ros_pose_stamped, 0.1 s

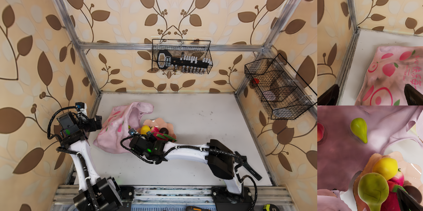R 252 173 128, 69 33 -64, 63 -72 30, 88. L 307 430 254, 84 4 -55, 10 -99 7, 93. Camera -140 83 917, 63 -1 -77, 0 -100 1
right_pose: {position: {x: 0.2518, y: 0.1728, z: 0.1277}, orientation: {x: -0.825, y: -0.376, z: -0.421, w: 0.010}}
right_gripper: {position: 0.0881}
left_pose: {position: {x: 0.3067, y: 0.4304, z: 0.2543}, orientation: {x: 0.877, y: 0.060, z: 0.476, w: 0.008}}
left_gripper: {position: 0.0928}

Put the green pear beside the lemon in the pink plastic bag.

right_pose: {position: {x: 0.2342, y: 0.1481, z: 0.1166}, orientation: {x: -0.848, y: -0.323, z: -0.418, w: -0.045}}
right_gripper: {position: 0.0891}
left_pose: {position: {x: 0.3068, y: 0.4301, z: 0.2542}, orientation: {x: 0.877, y: 0.060, z: 0.476, w: 0.009}}
